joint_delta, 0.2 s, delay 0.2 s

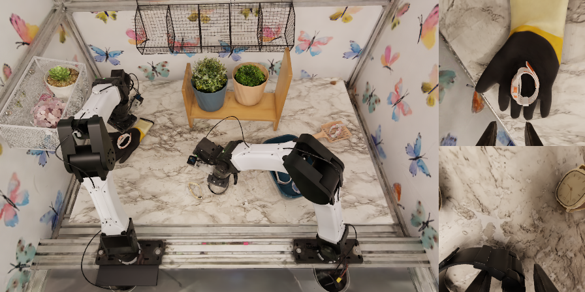R joints 57 114 75 -35 12 -17, 258 27 37, 31 12 -94, 91 -33 25, 38. L joints 4 115 97 -64 -18 33, 410 387 122, 12 34 -93, -45 -82 -35, 25. Camera -178 9 883, 55 2 -83, 0 -100 -2

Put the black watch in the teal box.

R495502490498495502485 L500500500500500500501
